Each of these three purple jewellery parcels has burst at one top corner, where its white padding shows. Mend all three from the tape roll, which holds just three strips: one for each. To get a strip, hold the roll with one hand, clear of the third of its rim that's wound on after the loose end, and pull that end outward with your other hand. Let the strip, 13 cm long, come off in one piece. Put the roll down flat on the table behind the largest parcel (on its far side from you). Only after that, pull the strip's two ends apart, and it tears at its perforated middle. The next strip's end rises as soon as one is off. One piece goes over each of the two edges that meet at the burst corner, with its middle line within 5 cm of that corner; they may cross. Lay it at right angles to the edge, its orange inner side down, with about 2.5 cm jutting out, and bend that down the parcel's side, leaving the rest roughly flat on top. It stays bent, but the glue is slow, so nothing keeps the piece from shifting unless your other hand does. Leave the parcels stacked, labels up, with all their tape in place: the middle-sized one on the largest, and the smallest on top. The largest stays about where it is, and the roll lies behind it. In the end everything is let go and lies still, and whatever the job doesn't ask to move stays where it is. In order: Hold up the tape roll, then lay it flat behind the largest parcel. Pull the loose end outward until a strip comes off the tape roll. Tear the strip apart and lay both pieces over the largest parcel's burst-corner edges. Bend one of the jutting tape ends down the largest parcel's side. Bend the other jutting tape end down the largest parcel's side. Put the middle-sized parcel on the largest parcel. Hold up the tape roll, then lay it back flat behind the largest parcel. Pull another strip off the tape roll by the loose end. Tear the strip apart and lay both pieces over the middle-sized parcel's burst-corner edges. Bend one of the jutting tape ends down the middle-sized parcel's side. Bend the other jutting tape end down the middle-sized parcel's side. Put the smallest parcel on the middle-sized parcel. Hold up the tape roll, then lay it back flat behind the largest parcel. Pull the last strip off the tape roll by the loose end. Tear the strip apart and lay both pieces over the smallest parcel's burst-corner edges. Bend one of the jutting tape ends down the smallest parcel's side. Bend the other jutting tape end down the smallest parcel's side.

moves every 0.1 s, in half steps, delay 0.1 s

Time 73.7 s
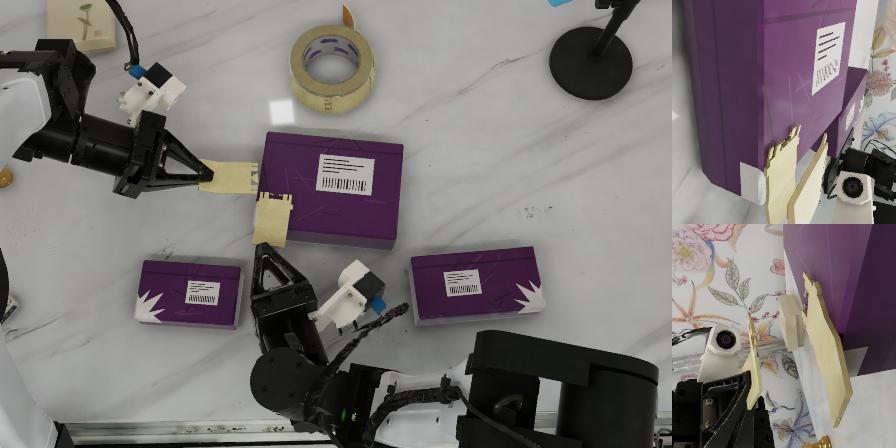C569 R481685315466517592496598480028 L466684336588546489546411496002

R497504500477460479493 L541500475492516493500
R495510504472454476500 L530508480492512493500
R490508503471450474494 L518502491495506494500
R484506499470446473500 L515496496498504494500
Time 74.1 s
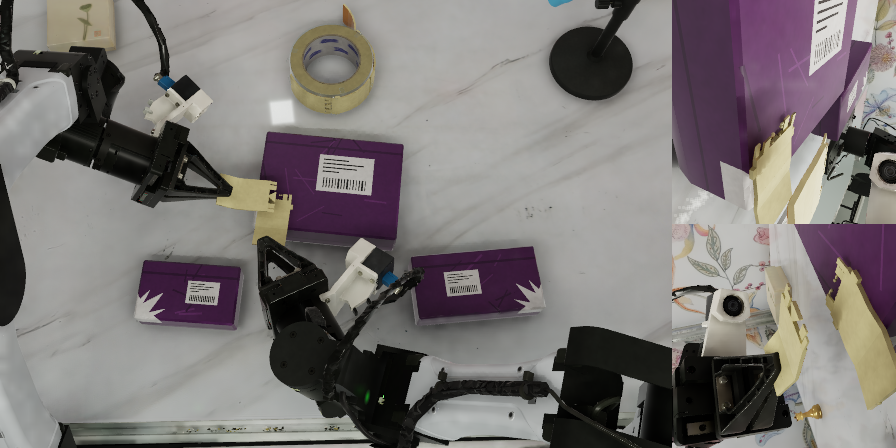C569 R482680316454528584504596471020 L471686333587545481545411496002

R483500497470444473493 L515488496498502494500
R480492497470444473495 L515486496
R484482499471444474494 L513486498
R490478500469442475500 L513486498
